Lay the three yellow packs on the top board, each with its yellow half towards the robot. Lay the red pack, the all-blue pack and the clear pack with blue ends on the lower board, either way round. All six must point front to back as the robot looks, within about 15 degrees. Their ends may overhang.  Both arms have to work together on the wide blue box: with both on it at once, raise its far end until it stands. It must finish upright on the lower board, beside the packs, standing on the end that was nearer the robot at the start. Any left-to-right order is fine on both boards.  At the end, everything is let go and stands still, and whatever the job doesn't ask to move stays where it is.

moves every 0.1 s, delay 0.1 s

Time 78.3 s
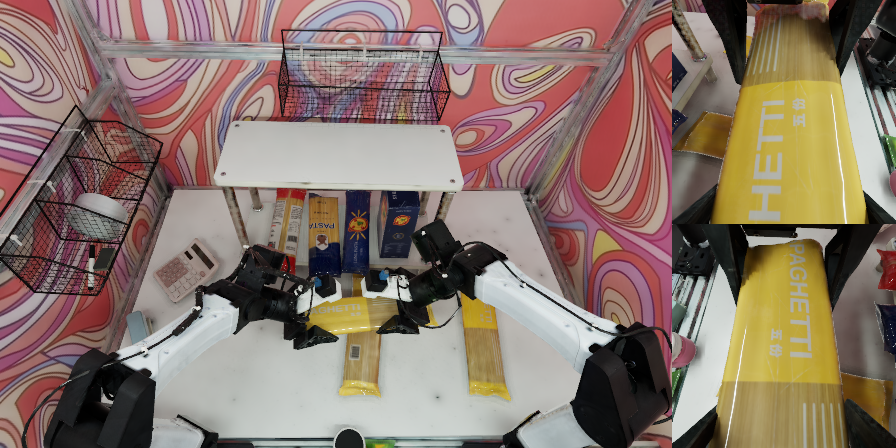C551 R522682340431572493492502600080 L501686339582557505508497400080

R501502500501500499515 L505489502503501496490
R502502500500500499512 L505489502503502496490
R504504496498500497500 L504489502504502496490
R513500496498500497500 L504490501504502497490
R521496495497500496500 L503492500503502497490
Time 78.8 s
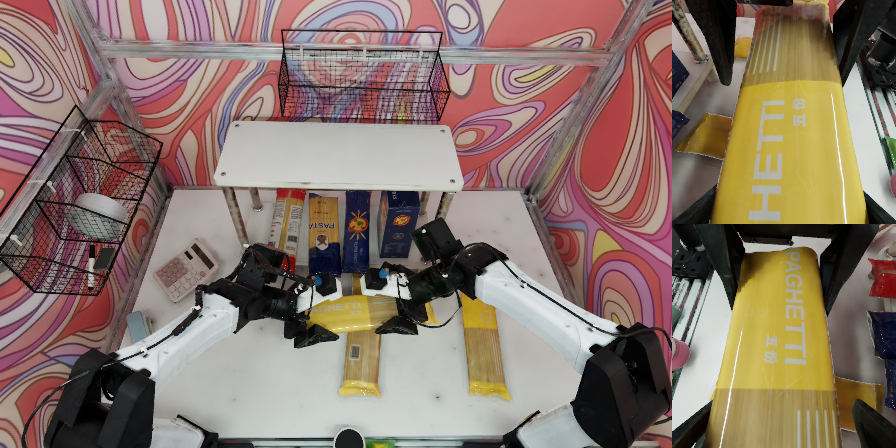C551 R521680341429570495492498600093 L501685339583556506509497400080

R536488495497500496500 L503493500503502497490
R548482496496501496500 L501495499
R551484495496502495500 L492496496500501498490
R547487492496502495500 L483497493499502498490
R550498492496511495500 L467493486499503498490
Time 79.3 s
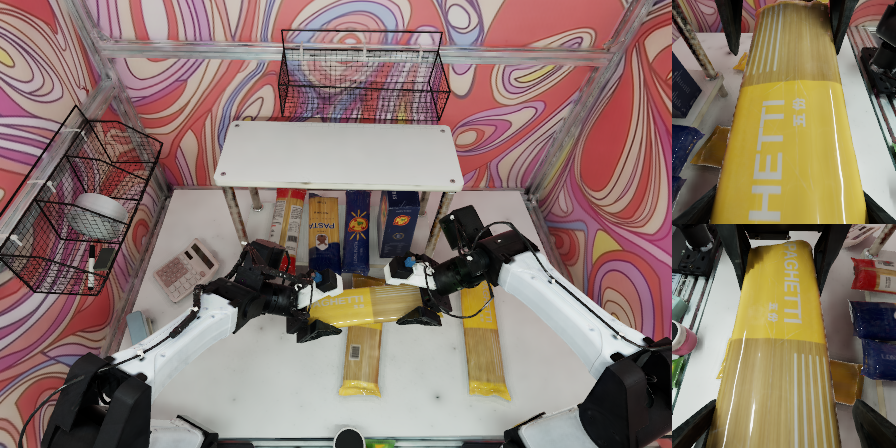C551 R532672343428570498494496600094 L502681341585552509508504400080

R556507492495520495500 L455489480499503497490
R562518494495534494500 L457475471497504495490
R562527497494543493500 L464461465495504493490
R551534498492549495500 L477443468494503490490
R543536502492554497500 L485431472492501488490
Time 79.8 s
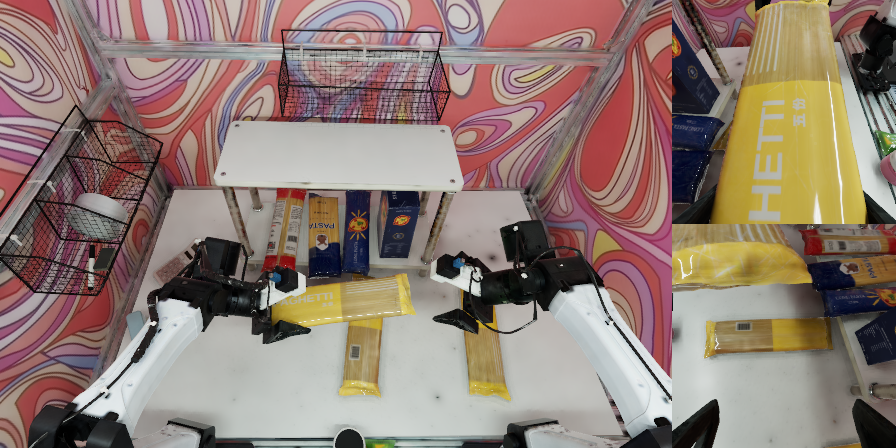C551 R553671343433569526527490596094 L488669337588546511508510401080

R525538504492554500500 L491426478491499487490
R513537506493554502500 L494427484489497488490
R497534507494550504500 L495433493489491491490
R492532510495549506500 L494437503489486494490
R487531512496548506500 L492441512489475494490
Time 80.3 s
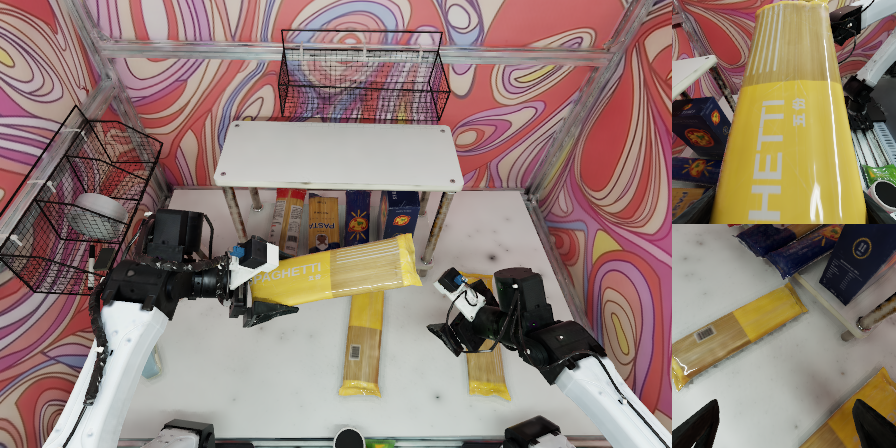C551 R554681341452569554571493571094 L486635331594531515510519402080

R484531512497548506500 L490443520490467494490
R480536510496547503500 L488453527490458493490
R478539508496546501500 L487458534491452491490
R478536508498545500500 L486470542490449490490
R476527509501544500500 L482478550491446490490
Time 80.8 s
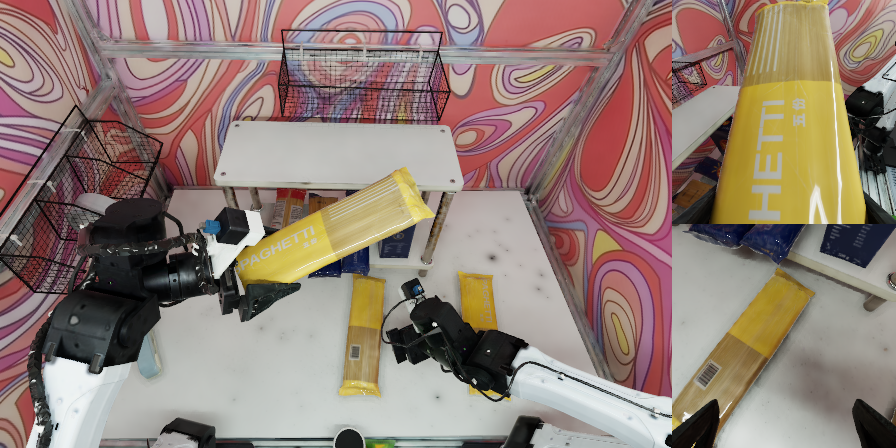C551 R537695339475575561592500538094 L486612326590523537535513407080

R474517511505541501500 L479485557493445491490
R476518509504538499500 L475489560495443492490
R485520506503533497500 L473490560499442493490
R493521503502528494500 L472489559501442494490
R503517501503522493500 L473492560502441495490
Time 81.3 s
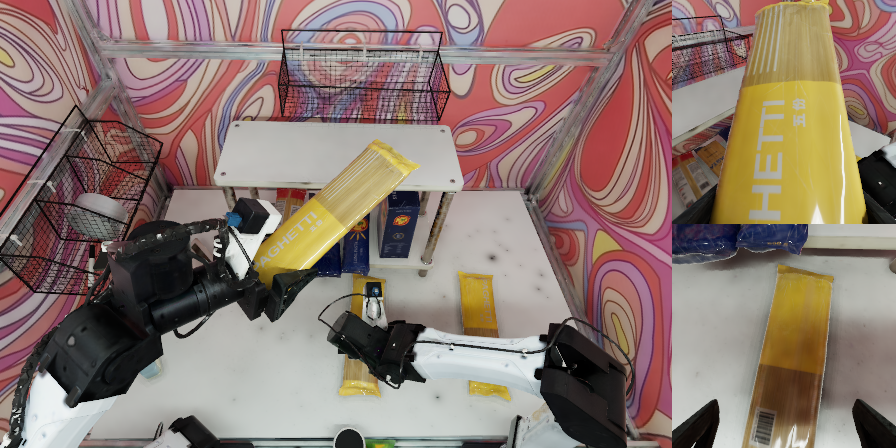C551 R515703342495576565600508498094 L488613331569530566569501427080

R508515500503517491500 L475495560503440495490
R517511499503512490500 L477495558505441496490
R521509500503508489500 L477493555506442496490
R524508499503505488500 L477487551509445494490
R523507500503504487500 L475483546510449493490
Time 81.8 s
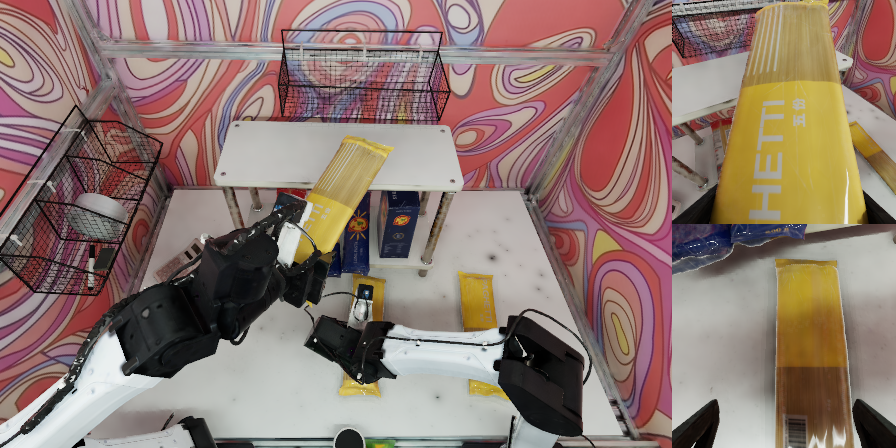C551 R512705342500576565598512487094 L492622342540540583589504455080

R523507499503503487500 L474480538511456493490
R523507499503503487500 L475479533511462493490
R521507499503503488500 L473479525512468495490
R518507499502502489500 L472481520511472497490
R513506499501501492500 L472482517511475498490
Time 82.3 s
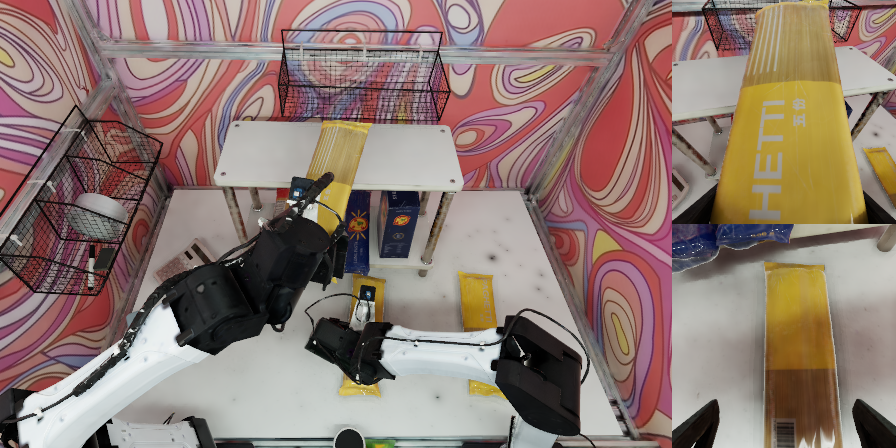C551 R515706343506575566599506485094 L494622349522539589597500476080

R508503499500500495500 L473483516511476499490
R504501499 L474484516511477500490
L475484516511477500490
L475484516511478500490
L476483513510480500490
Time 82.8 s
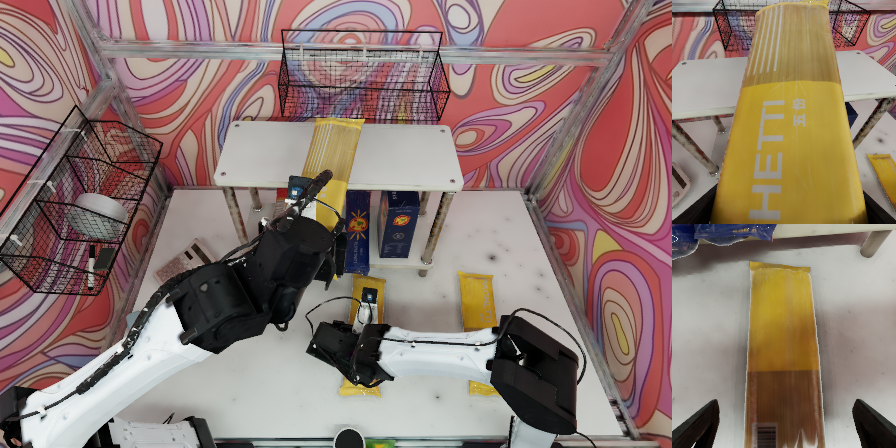C551 R518707342511574567599500484094 L493622351518538591598499481080

L475483510509482500490
L475485508508484501490
L477489506507486503490
L479494505505488504490
L482497503504490504490
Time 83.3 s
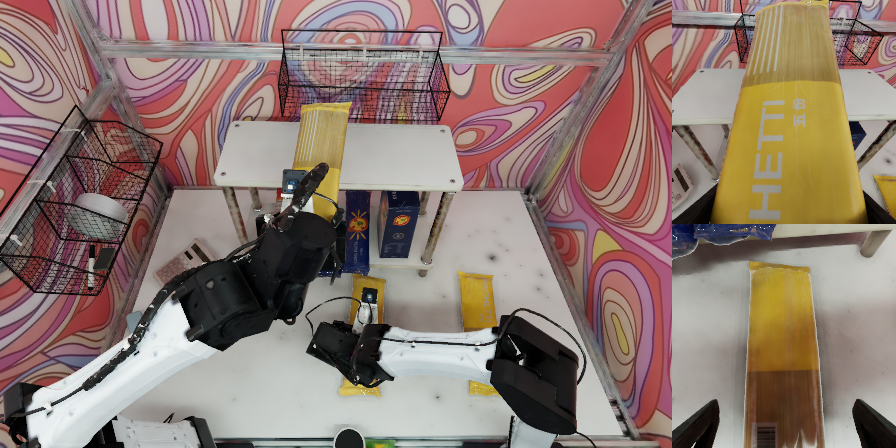C551 R518707342511574567599500484094 L491618353510532594599497490080

L485499502502492504490
L489500501501495504490
L492502500500497503490
L496503499500499503490
L497503499
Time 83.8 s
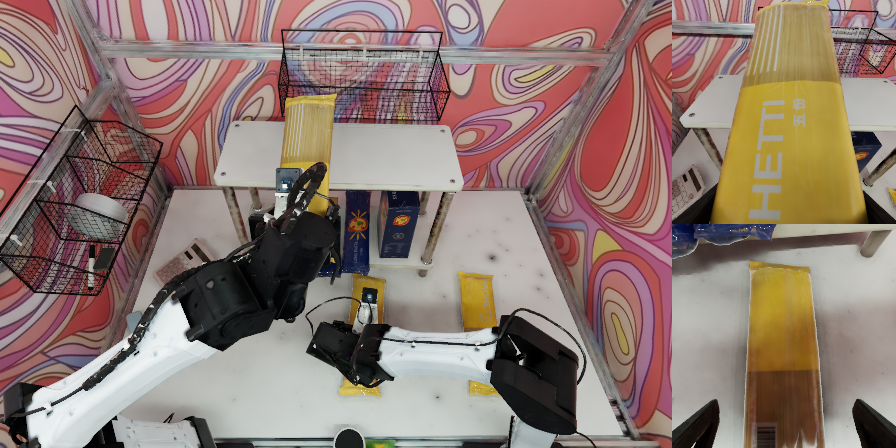C551 R518707342511574567599500484094 L488617354504529596600498497080

L498503499
L499504499
L499504499
R499512499 L508505504497502500490
R499524498500498501500 L517506510496503499490
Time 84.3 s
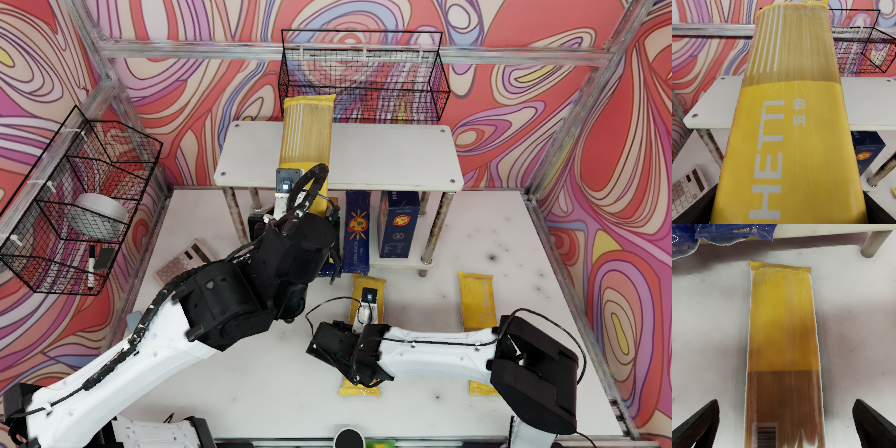C551 R518707342511574567599500484094 L487617354503529596600500497080

R499534498 L530512523492504501490
R497539499 L542519535488505502490
R494533501 L547527544483505502490
R493527502 L546532546479505501490
R493521502 L539533547479503498490
